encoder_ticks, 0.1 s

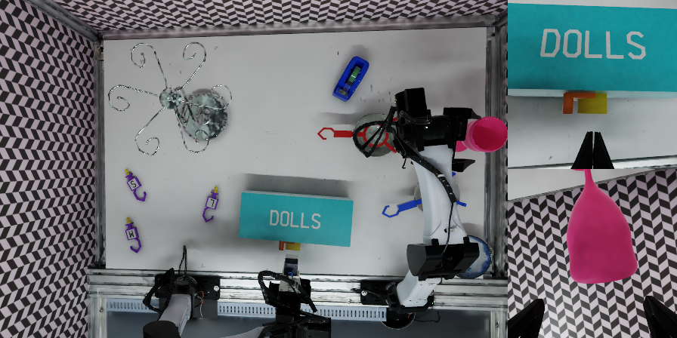R joints 4 127 117 -86 64 -73, 423 -418 188, 0 -90 -44, 99 -7 14, 93. L joints -91 97 69 -57 -40 -87, 103 -9 112, 63 -8 -78, -7 -100 4, 0. Camera 377 -4 1071, -2 10 -99, -1 -100 -10
2094,3495,3379,1068,2772,1219,93,1014,3148,2828,1395,1597,1062,0

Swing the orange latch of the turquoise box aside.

2093,3368,3311,1080,2545,1403,93,1012,3154,2831,1373,1586,1060,0
